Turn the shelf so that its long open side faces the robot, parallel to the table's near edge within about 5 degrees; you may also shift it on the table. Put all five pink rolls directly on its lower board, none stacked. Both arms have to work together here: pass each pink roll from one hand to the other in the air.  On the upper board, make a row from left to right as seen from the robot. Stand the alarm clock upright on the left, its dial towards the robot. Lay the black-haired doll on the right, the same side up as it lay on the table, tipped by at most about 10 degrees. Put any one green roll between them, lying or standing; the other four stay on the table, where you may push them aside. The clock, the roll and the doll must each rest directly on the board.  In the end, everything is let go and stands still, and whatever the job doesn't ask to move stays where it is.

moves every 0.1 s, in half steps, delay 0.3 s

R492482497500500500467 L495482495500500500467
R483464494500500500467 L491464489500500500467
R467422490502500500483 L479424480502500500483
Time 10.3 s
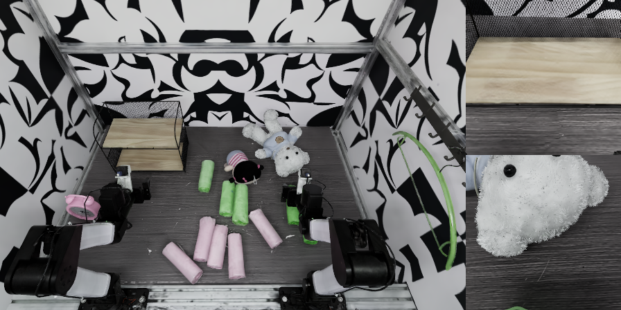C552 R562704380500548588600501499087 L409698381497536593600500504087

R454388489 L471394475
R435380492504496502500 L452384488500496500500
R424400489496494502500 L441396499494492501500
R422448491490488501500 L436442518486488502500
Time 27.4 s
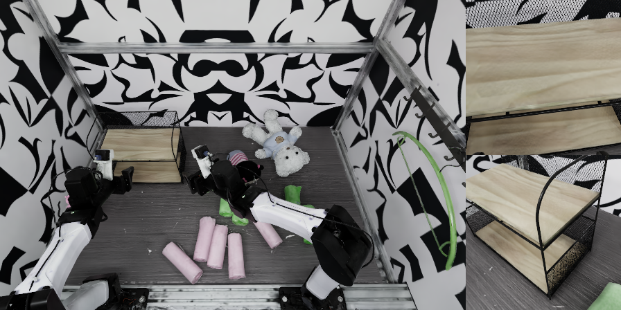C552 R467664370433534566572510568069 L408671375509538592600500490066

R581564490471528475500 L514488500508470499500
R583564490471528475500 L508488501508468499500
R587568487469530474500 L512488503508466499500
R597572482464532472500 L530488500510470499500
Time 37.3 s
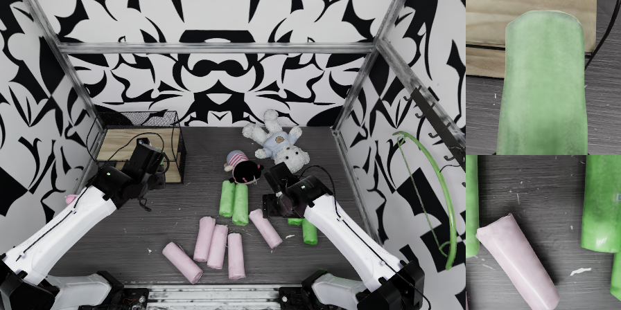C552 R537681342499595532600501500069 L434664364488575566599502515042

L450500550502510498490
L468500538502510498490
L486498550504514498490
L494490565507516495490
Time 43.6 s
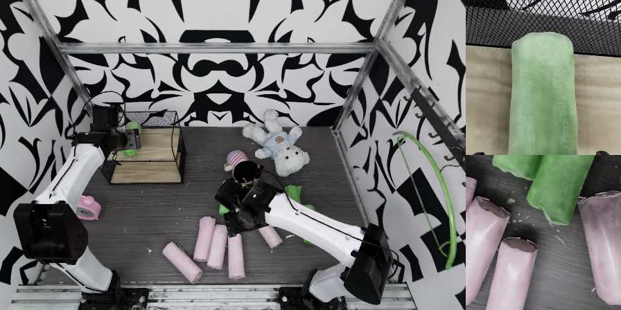C552 R507685330494597522595498531069 L405665402489572569599501514065

R418516455486474498500 L476530402510520547500
R420516455485474496500 L474522417516522548500
R420514455485474496500 L473514423518522550500
R422514455485472496500 L471514423520522550500
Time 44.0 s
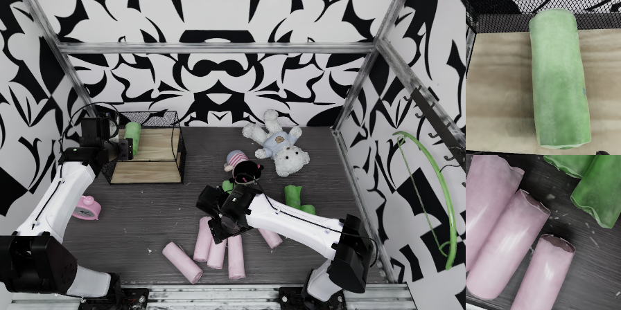C552 R495687326494598517591499541069 L403662388485567573599514507065

R426516453485470494500 L466516421520522550500
R453514461489478495500 L473512447514516537500
R459514465489480493500 L474518451510516533500
R464512466489480493500 L474526451510516529500
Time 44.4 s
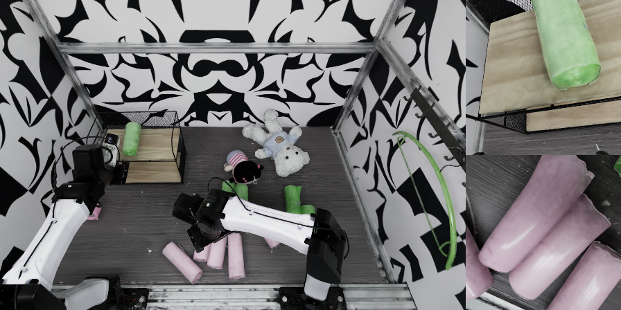C552 R481689321492599512585500552069 L400665374481556581593536498065

R452510468489478495500 L472546435506516530500
R451516464489476495500 L470552435505516524500
R457516463489478493500 L469550443504516518500
R457516463489478491500 L465558448502516514500
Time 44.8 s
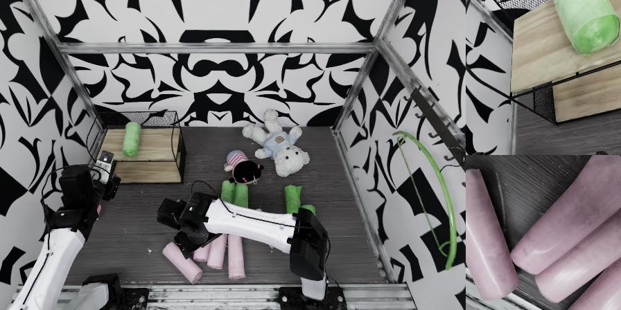C552 R472690317492599508580501559069 L393667365476545586586551497065

R474514471491482493500 L486548465499518508500
R483514472491484493500 L493550473498518504500
R491512475491486491500 L495546478498518502500
R485510476491488493500 L489554473496514498500
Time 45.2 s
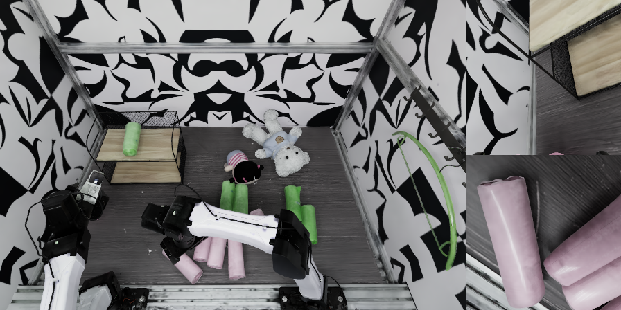C552 R463691314492600505575503566069 L384672354471540587580560499065

R487514477493488493500 L491552475496512498500
R493514477493488493500 L500542482498514498500
R500512480493490493500 L511534491500514498500
R498510482493492495500 L511532493500512496500
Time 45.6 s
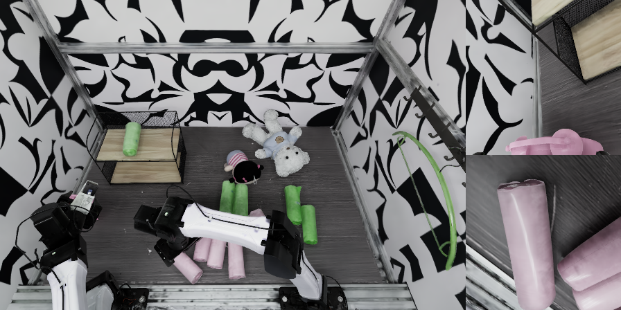C552 R460691312492600503572504569069 L379677350472539588579562498065

R500510482493492495500 L511532491500510496500
R498512482495492495500 L505534487497508494500
R498514482495492495500 L505536487495508495500
R498514482495492495500 L505534489497508494500
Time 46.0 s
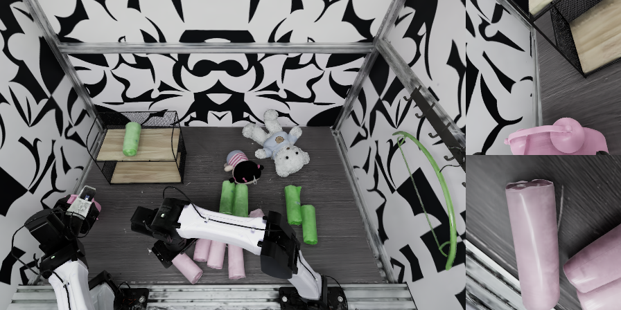C552 R459691311493600502571504571069 L377679348474538589578563496065

R498512482495492495500 L507538489495508495500
R498510484495492495500 L509538491495508493500
R500510484495494495500 L513532494495506493500
R502512484495494495500 L516530496497506492500
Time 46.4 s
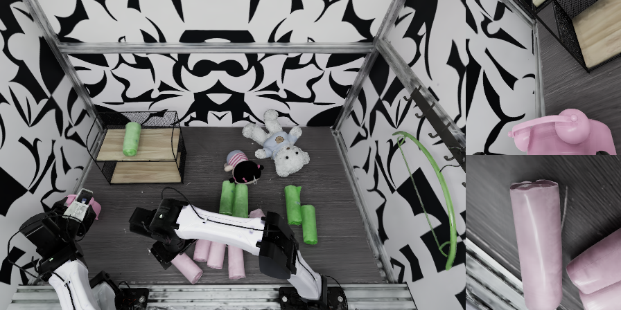C552 R458692311493600501570504571069 L375680347474537589577563496065

R504512483495494495500 L516528496497506492500
R504512485495494495500 L516528496497506492500
R504512485495494495500 L516528496495504493500
R504512485495494495500 L514528496495504493500
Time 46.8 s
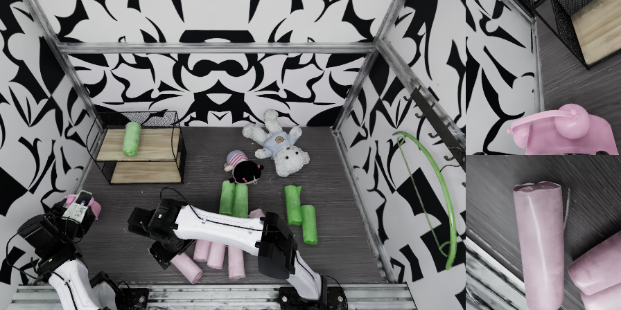C552 R457692311493600501570504572069 L374681346475537589577563495065

R504512485495494495500 L514528496495504493500
R504512485495494495500 L513528494495504493500
R505512487495496495500 L514528496495504493500
R503510492496496497500 L514528496495504493500
R503506496 L514528496495502493500
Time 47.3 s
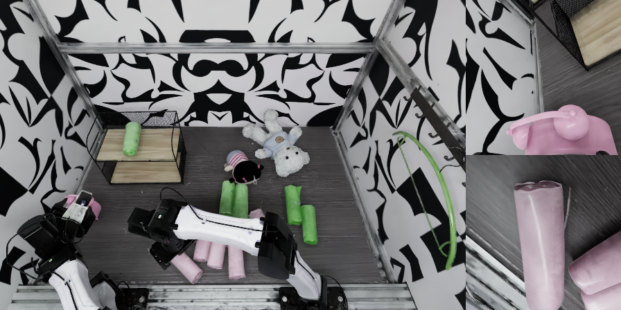C552 R457692310493600501569504572069 L375681346476537590577564495065

L514528496495502493500
L513528494495502493500
L511528495495502493500
L511528495495502493500
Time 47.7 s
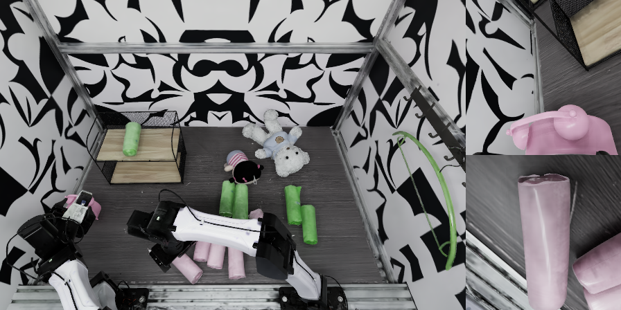C552 R458693309495600499568504573069 L375681346476537590577564495065

L513528494495502493500
L513528494495502493500
L513528494495502493500
L513530494495502493500
L513530494495502493500
L512526497495502493500
L510520497497502492500
L508518497497502492500
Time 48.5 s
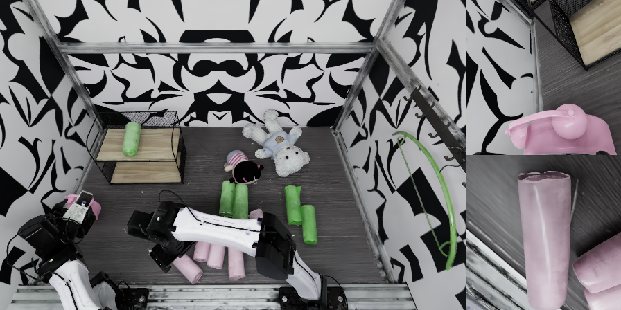C552 R458693309495600499568504574069 L375682346476537590577564494065

L508518497497502494500
L510518499497502494500
R493516507500500498500 L509530509497502494500
R488534514500498496500 L508540519497502494500
R481560522499496494500 L505552528497498492500
R473582529499496492500 L498552532497494494500
R474572531499498494500 L493536525500492498500
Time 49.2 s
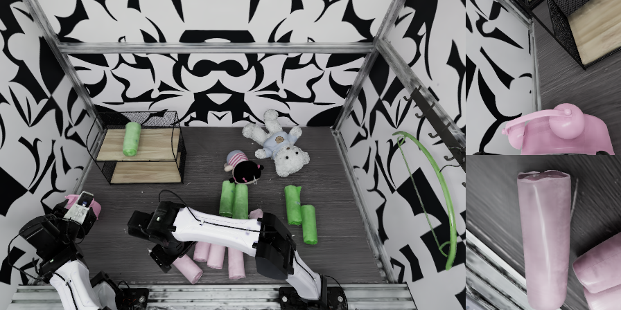C552 R458694309496600498567504574069 L375683347477537590577563494065

R475564527 L489532529502490500500
R476552521500498502500 L488534534504490500500
R480550515 L490536535504492500500
R487562512 L488536534504490500500
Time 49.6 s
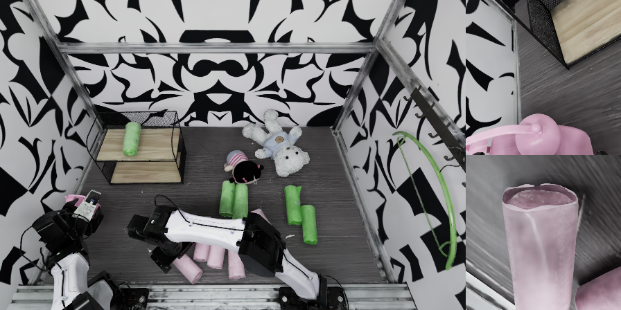C552 R456706311502600497566501575069 L376692352479542588579560490065

R495570509 L490518519506492501460
R495570509 L495508507506492501460
R491550509500502502460 L501518492497494494460
R491530509502502502460 L505532487493494491467
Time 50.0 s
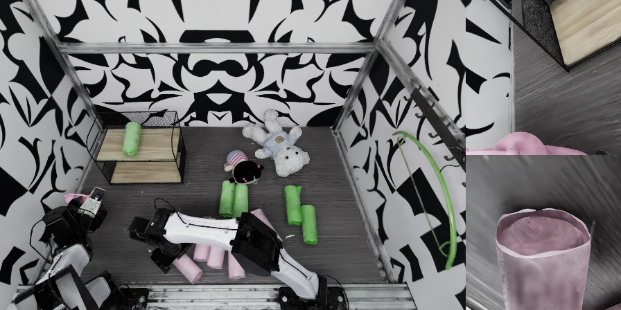C552 R455713312501600497565501576069 L375696358477540589579561492056

R491514509502502504460 L505532487491496491467
R493514509500502502463 L505532487491496491467
R493514509500502502463 L505532487491496491490
R493514509500502502463 L507532489491496493490
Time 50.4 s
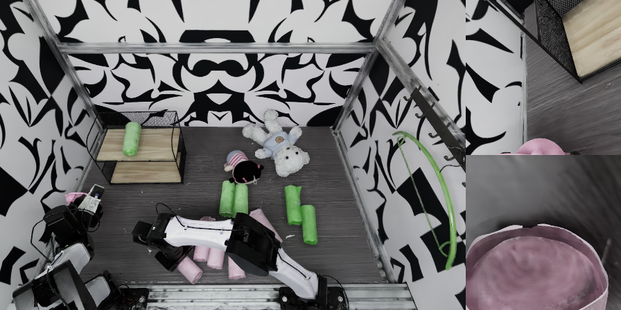C552 R455719312502600497565501576038 L374694360476536590577563495034

R493512509 L507532489491496491490
R493514509 L505532487491496491490
R493514509 L507508487491496491490
R493514509 L508486485491496491490
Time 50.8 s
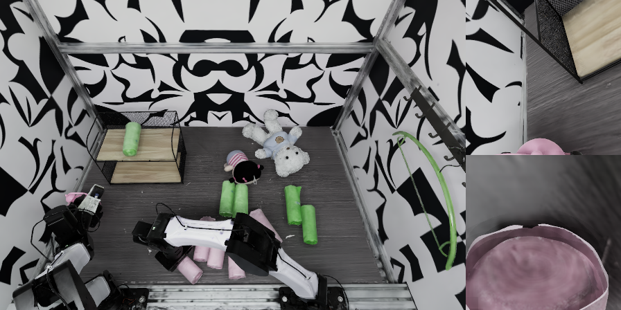C552 R455719312502600497565501576037 L374694360476536590577563495034

R493500509 L510456487491496491490
R493486507 L509430493495496495490
R493474507502502504490 L510412499
R493474507 L508442497495498495490
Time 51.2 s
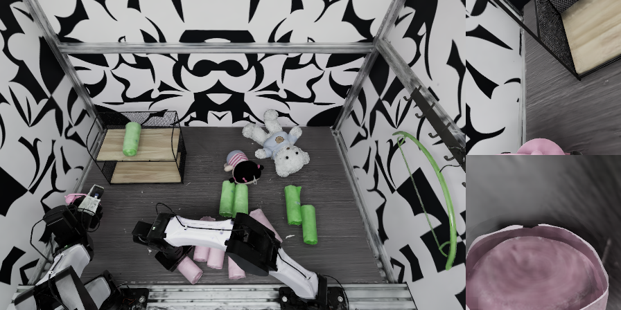C552 R455719312502600497565501576038 L375693358475538589578562495034

R492432503503502506490 L525436505493494493490
R494390501503502510490 L540422515491492493490
R502364516504512514490 L560394531495490495490
R517354528502522514490 L559374537500484498490
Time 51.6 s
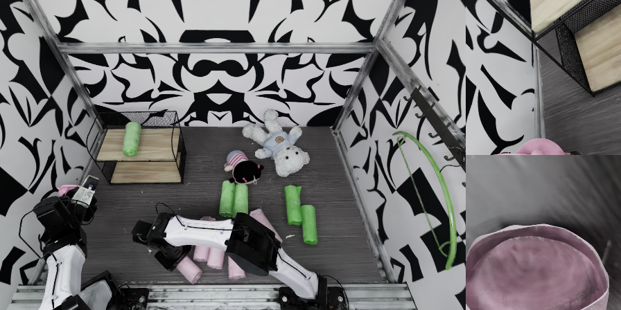C552 R455718312501600497565501576038 L376680359475537590578563496034

R531378539501530512490 L546398531498478496490
R534408546499536512490 L531428522494474497490
R533438542499536510490 L518446518492472497490
R525458527499528506490 L505462507494476499490
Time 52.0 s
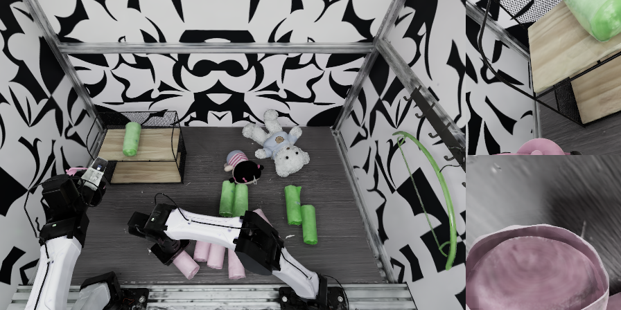C552 R454705315497600498568504574038 L390662366480537591578562492034

R523464525497528506490 L507456521498478498490
R521464528497530510490 L508452535502480500490
R526460535497534510490 L514442553502482500490
R518458530499530512490 L511450541504486500490
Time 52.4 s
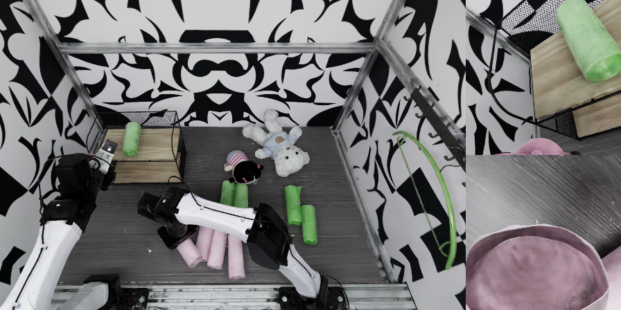C552 R458699322494600499578506563038 L396653371475541588579561494034

R514454533502530514490 L500462548506486499490
R514456531502530514490 L491478559504488500490
R518456536502534514490 L491484580504490500490
R514458533502528514490 L494482565506492499490
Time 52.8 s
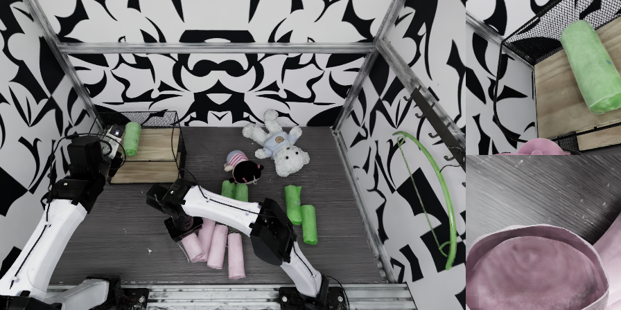C552 R462699328493600497586507551038 L400648379471542586579561497034

R514458535502530514490 L494476567510494499490
R514458537502530514490 L491468572514494498490
R517456540502534514490 L489468590516494498490
R512458531501528512490 L488472570514494498490
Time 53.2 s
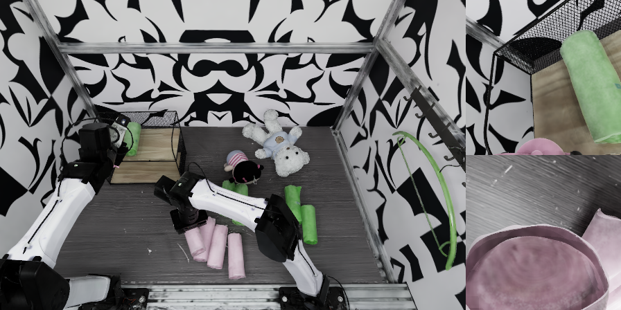C552 R465698333491600497591510539038 L400650389470546584579561495034

R517456540502534514490 L489476562512496499490
R522454548502540516490 L493474557512496499490
R530450563500550518490 L494468547514498498490
R535448572500554518490 L496472531512498499490
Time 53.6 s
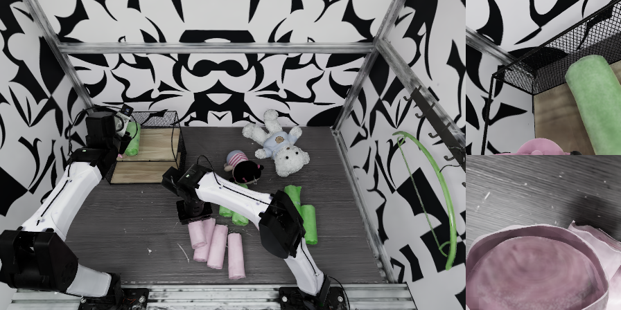C552 R468697339488599498596512526038 L399651400468545583579561497034

R533454571502554518490 L495476513510498499490
R526460561502550518490 L497474508510498499490
R513462543504538516490 L497474508510498499490
R510466535504534516490 L497474508510498499490
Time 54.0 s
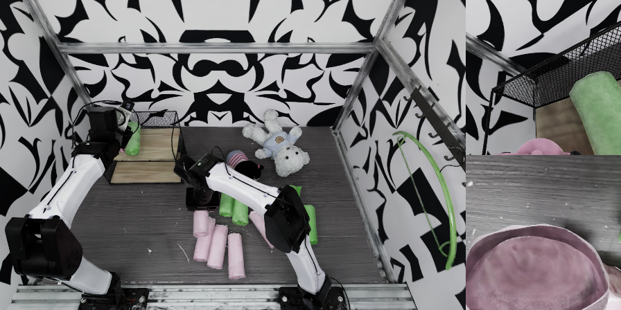C552 R473695349485599499599515504038 L399651406468544584579561498034

R508470531504530514490 L497474508510498499490
R510472531504528514490 L497474508510498499490
R510470531504524514490 L497476508510498499490
R507470527503522512490 L497480506508498499490
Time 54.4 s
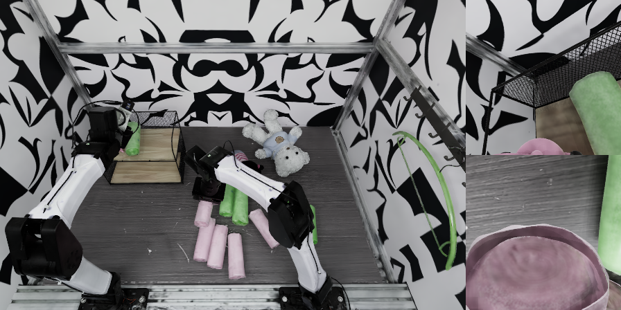C552 R477696356482598502597519485038 L399651406468544584579561498034

R502468516505516511490 L497490504
R500468514505514509490 L496496502
R500470516505514509490 L496496500
R502470520505516509490 L496498500
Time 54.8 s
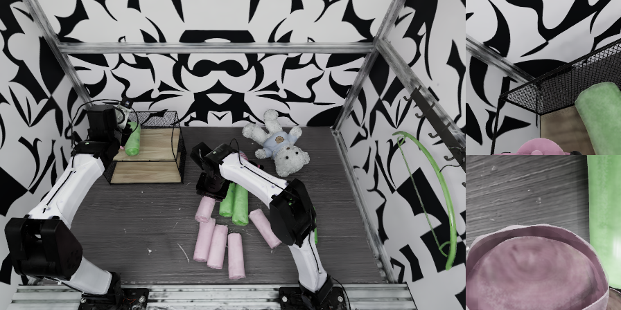C552 R479696360480598503595520475038 L399648407468541585579561500034

R505472524505516509490
R502472518505514509490
R499472512505510509490
R497472506505506507490
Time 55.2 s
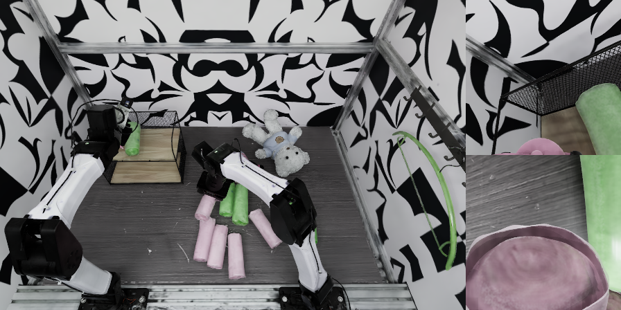C552 R480697362479598504593521470038 L399648407468541586579561501034

R497470504505504507490
R499470506505504507490
R499470506505504507490
R499470506505504507490
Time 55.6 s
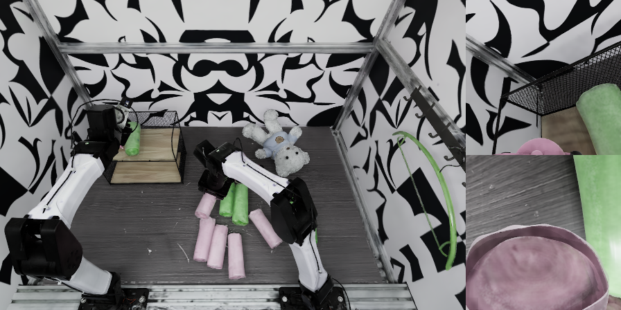C552 R480697363478597504592522468038 L399648407468541586579561501034

R499470506507504505490
R499470506507504505490
R499470506507504505490
R497470504505504507490
R497470504505504507490
R497470504505504507490
R499470506507504505490
R499470506507504505490
R498470504507504505490
R498470504505504507490
R497470504505504507490
R498470504505504505490
R498472504507502505490
R498472504507502505490
R498472504505502505490
R498470504505502505490
R498470504505502505490
R498472504505502505490
R498472504505502505490 L500510498
R498470504507502505490 L498520498
R498472504507502505490 L496532497
R498472504505502505490 L495546495498498500490
R498472504505502505490 L495556491
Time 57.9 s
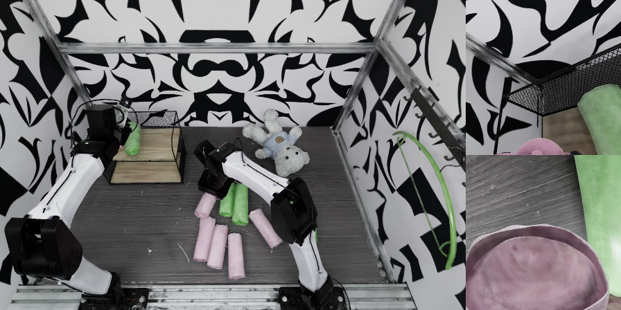C552 R480697363477597504592523467038 L398647407468540586579561502034

R498472504505502505490 L497550490
R498472504505502505490 L495544491
R498472504505502505490 L497544490498498500490
R498472504505502505490 L497546488494498499525
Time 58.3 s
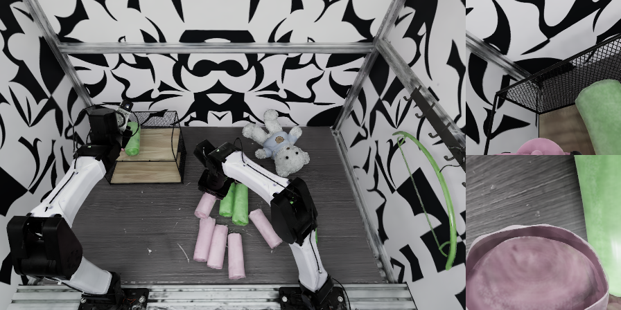C552 R480697363477597504592523467038 L398652407467540586579561503034

R498472504507502505490 L500544484490500499525
R498472504507502505490 L500544484488500499522
R498472504505502505490 L502542484488500499500
R498476504505502505490 L502540484488500499500
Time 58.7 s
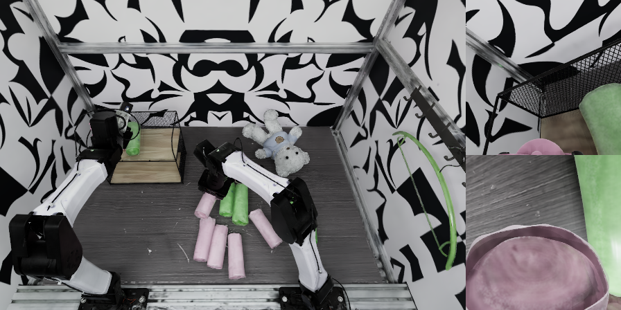C552 R480697363477597504592523467038 L397652408465536587579561506046

R498480504504502503490 L502540484488502499500
R500480504504502503490 L509522471488502497500
R498480504504502503490 L515504458488502497500
R498480504504502503490 L527480436488502497500
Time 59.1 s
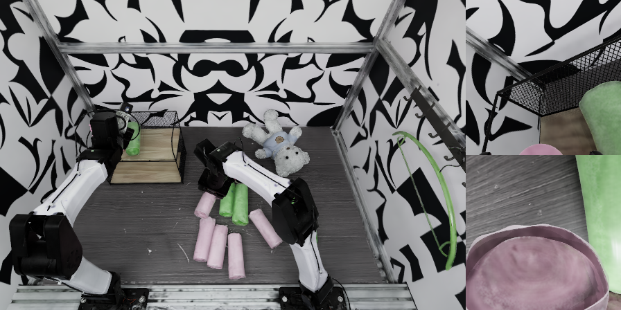C552 R480696363477597505591524467038 L397653408465536587579561507057

R498480504502502504490 L533454420490502499500
R498480502502502504490 L541462406492502499500
R498480502502502504490 L540484400490500499500
R498480504504502503490 L536516395486500500500
R498480504504502503490 L536550395482500498529
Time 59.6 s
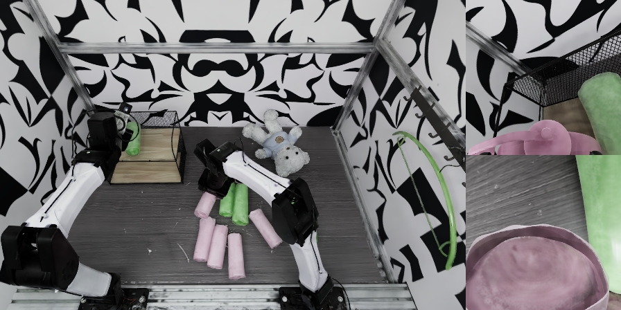C552 R480696363477597505591524467038 L399647401465536586579561506057

R498480504504502503490 L536570397480502498529
R498480504502502504490 L536570399482502498515
R498480502502502504490 L525560422484502500500
R498480502502502504490 L528562428487504495500
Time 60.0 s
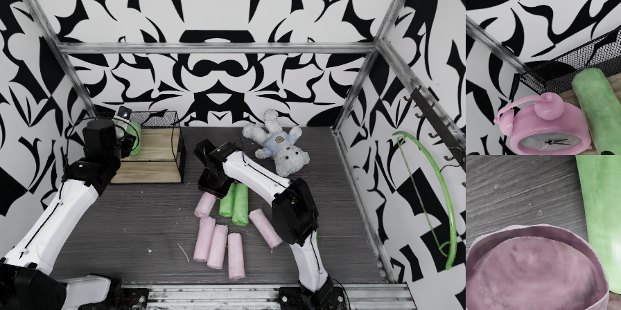C552 R480696363477597505591524467038 L406640388467533588580560508079

R498480504 L534572429489508493500
R498480504 L543586420489514491500
R498480504 L535572435489512493500
R498480504 L533566440493512491500
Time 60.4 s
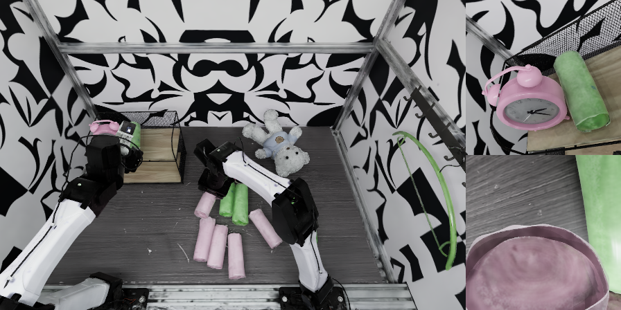C552 R480696363477597505591524467038 L411644377470534589582558505086

R498480504 L537572441495514489500
R500482504 L548588432494520487500
R500486502 L538572445495516491500
R500494500 L538564447497516488500
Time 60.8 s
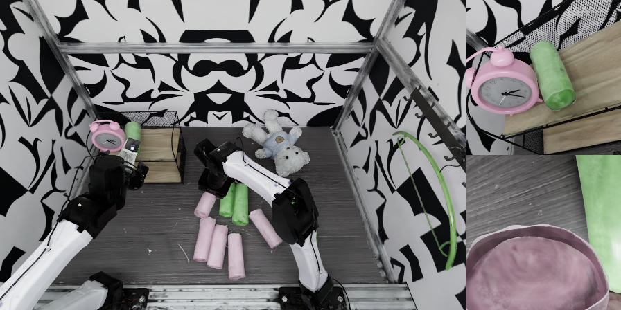C552 R480695363476597505591524467038 L418649368478534591585553500086

L542566447499516488500
L549580436498520486500
L534570450497514490500
L530566450497512490500
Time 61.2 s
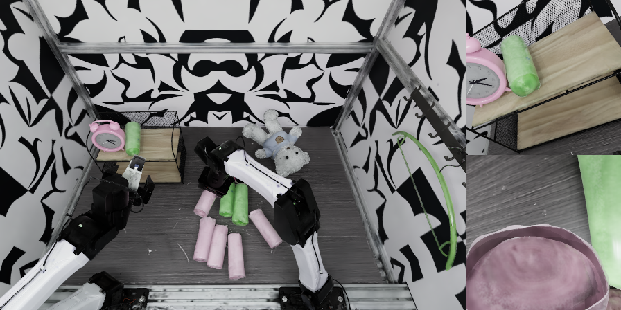C552 R480693364475597507591526467038 L425656359490533594588547493086

L534566448499512488500
L543580438499516488500
L530574450495512495500
L527566454499510492500
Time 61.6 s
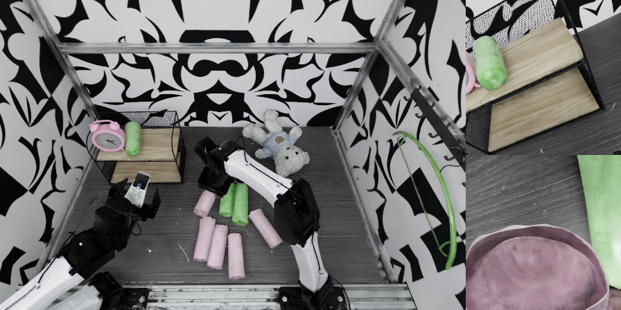C552 R480693364475597507591526467038 L432662351502530595591540485086

L531566454499510492500
L539578443501514492500
L527568456500508496500
L528564466500502496500
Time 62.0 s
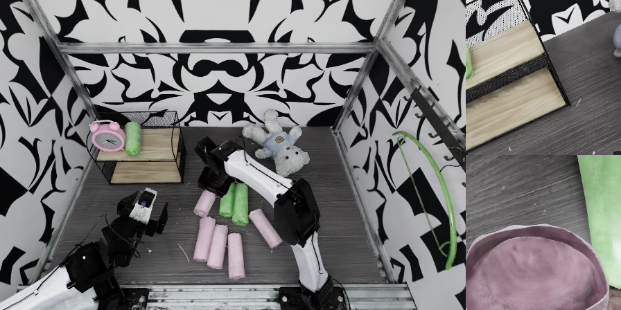C552 R480693364475597507591526467038 L440668343514527595592533477086

L537560471500500496500
L552570465500504498500
L537564473
L535552486
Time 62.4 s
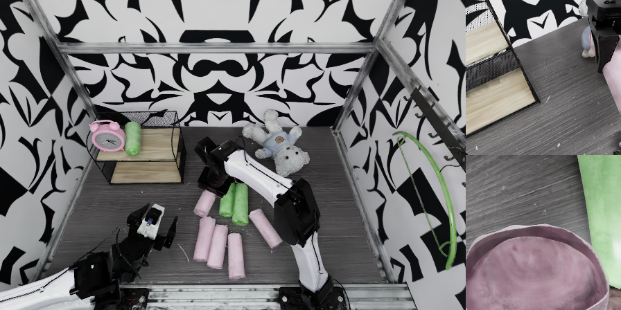C552 R480693364475597507591526466038 L448675336524524594591527470086

L536540494502494496500
L539542493
L537536491
L529522492
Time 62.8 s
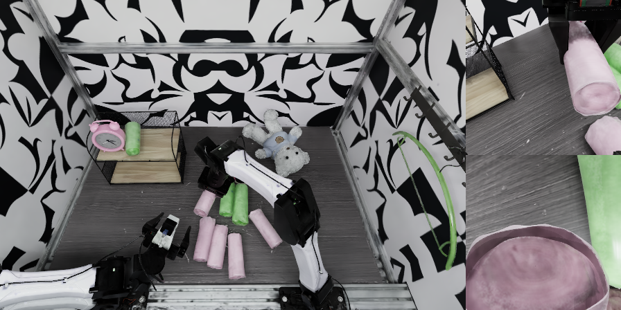C552 R480693364475597507591526466038 L457682332527524593590527467086

L516508496
L512508497
L507512495
L509518495
